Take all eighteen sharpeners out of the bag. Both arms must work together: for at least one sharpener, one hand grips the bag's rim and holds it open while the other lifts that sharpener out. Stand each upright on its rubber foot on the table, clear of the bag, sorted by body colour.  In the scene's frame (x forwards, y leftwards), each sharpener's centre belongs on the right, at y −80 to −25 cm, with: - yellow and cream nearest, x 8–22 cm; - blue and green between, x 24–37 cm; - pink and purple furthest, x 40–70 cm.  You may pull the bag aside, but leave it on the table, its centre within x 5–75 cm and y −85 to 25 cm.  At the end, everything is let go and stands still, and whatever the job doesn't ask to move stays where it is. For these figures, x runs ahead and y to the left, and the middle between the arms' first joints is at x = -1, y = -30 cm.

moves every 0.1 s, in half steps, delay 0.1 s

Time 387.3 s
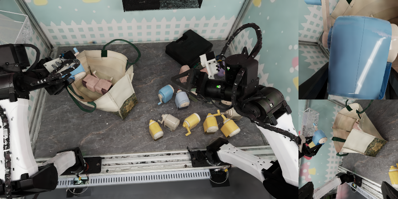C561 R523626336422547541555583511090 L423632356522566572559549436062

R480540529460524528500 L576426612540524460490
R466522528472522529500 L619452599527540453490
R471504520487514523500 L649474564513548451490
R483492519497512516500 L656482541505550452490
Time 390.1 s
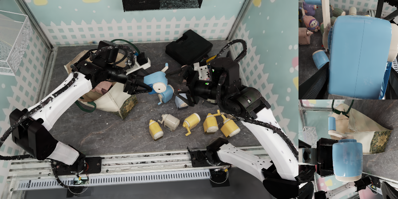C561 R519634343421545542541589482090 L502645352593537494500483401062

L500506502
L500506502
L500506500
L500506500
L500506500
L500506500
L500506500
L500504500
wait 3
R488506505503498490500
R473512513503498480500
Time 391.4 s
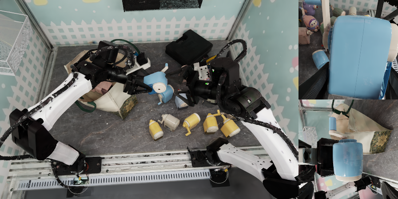C561 R519634342421545542541589482090 L502646352593537494500483401062

R455522526505500474500
R444528541508504472500
R449530547507506482500
R457520550508508492500
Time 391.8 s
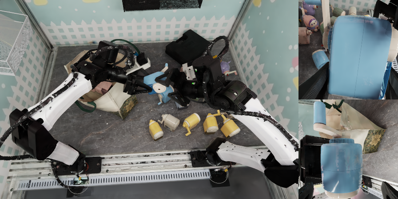C561 R510642344426557537554582483090 L502646352593537494500483402062

R467498544512508503500
R470496536512506505500
R479498525508504504460
R487498517504504504460
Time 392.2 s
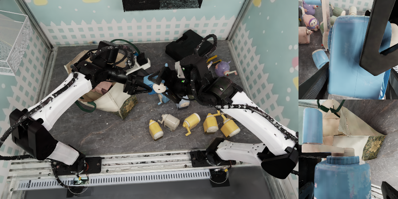C561 R505644348428557540556581484081 L502646352593537494501483402062

R493496514504504504460
R499502512500506500460
R499502512500506500460
R499502512500506500460
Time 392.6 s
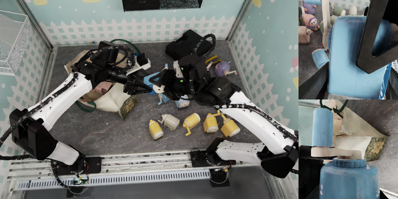C561 R504644349427556540555582486057 L502646352592538494501482402062

R499502512
R499502512
R499502510
R502500508
R502500508
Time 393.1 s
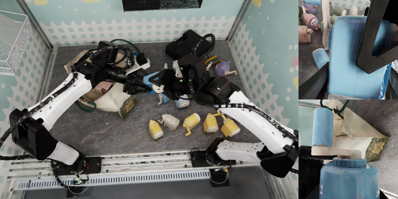C561 R504644349427555541555582486057 L502646352592538495502482402062

R504500506
R504500504
R502500502
hold
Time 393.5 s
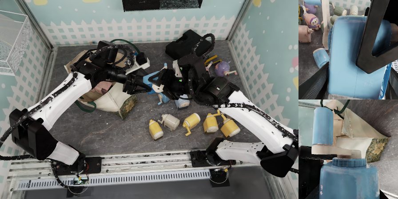C561 R504644350428555541555582486057 L501646352592538495502482402062

hold
hold
hold
L502498500500502500522
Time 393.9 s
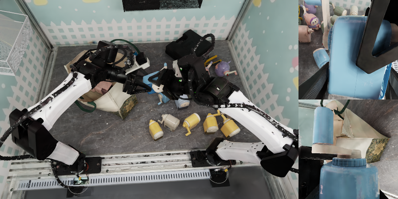C561 R503644350428555542555582486057 L501646352592538495502482402062

L502498500500502500522
L502498500500502500519
R496490492504492504490 L500506500
R497486490506490504490 L498508498
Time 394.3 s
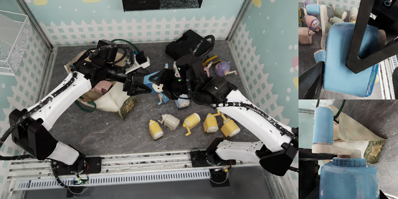C561 R504646351431558544555581481057 L502645352593537495502483401082

R497486490506490504490 L498508498
R497488490506490504490 L478500501
R499488490504492504490 L456492502
R498490492504494504490 L426480504
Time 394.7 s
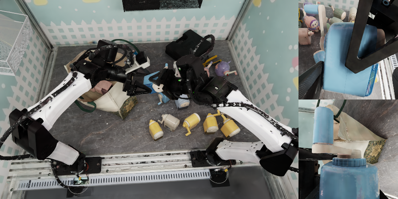C561 R504645351430557543556581483057 L501644352593537494500484401082

R496494496 L401474507
R496498498 L386474500494492506500
R496498500 L382482491488486507500
R494498502506488494490 L391502486477474511500
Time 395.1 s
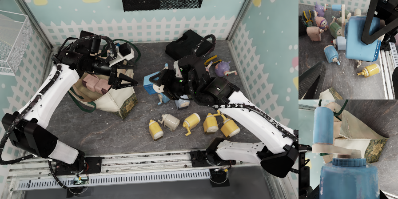C561 R504645350429556542555582484057 L486638356593536499504486401082

R492500504513478487490 L399506480475464511500
R488502505521464479490 L401506474473452511500
R486502503526454473490 L397514476471440510500
R486496499530442470490 L391524482467430510500
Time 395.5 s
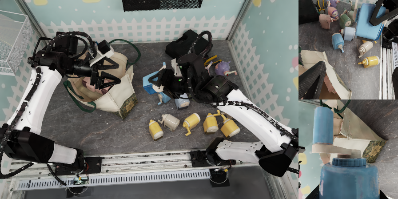C561 R503645351428557539561579496057 L470636356591539514523480405082

R490494493532436470490 L389530488465426510500
R495492486534428472490 L386532492467422508505
R499494476532424474490 L384532494469422508505
R508488466529420476490 L384538490470420506506
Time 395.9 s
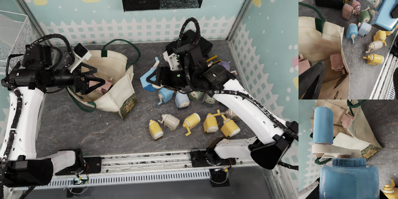C561 R503644352426562528567569527057 L452636353580543541555472421085

R512482457529418478490 L387538488470422504500
R517488453527418479490 L395544484468424502505
R519496449525416479490 L403544485470428500500
R512520461525418477490 L417544483472436498505
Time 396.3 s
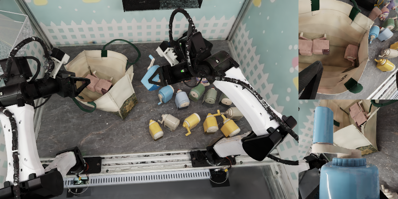C561 R505640350425565513558553562057 L436637350560548564580468449091

R506536472525420475490 L427542484476442497500
R497556484525420475490 L449536487480458497500
R492562494527422477490 L468532490484474499500
R488568499527422479490 L480528495486484499500
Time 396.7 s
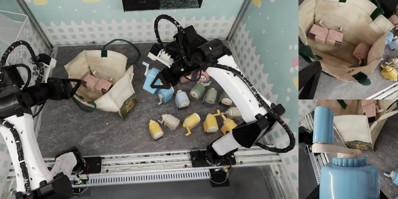C561 R505645350432573498535534587057 L427639348545552573589465471094

R488572503527422481490 L484528495488488499500
R486578505527420483490 L484526495488488499500
R488588507527420483490 L484526495488488499500
R488598505525420483490 L488522495490490499500
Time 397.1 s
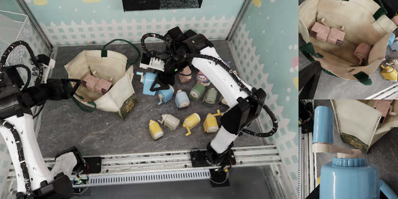C561 R503657355440579488502516599057 L426640348542553573590464474094

R486604503523418483490 L492514498494494502500
R490610499519424485490 L496506498
R492614498515428489490
R498622492509444490490
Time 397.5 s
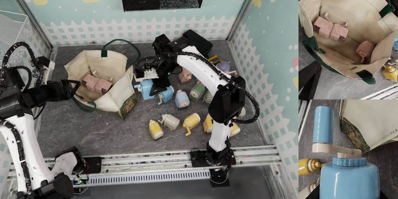C561 R501673359451585481466502594057 L425643347540556572591463479094

R501636484503456490490
R505628478497470490490
R503610480494482492490
R503582480492490494490
